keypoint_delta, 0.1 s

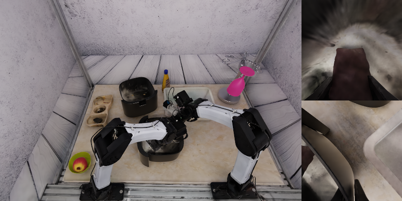R 101 782 509, -38 90 23, 66 9 75, 11. L 1 807 415, -26 88 39, 73 -9 68, 53. Camera 880, -2 76 65, 100 3 0

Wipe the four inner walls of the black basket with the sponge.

R500500500507501508493499492 L504481500484507473537498534
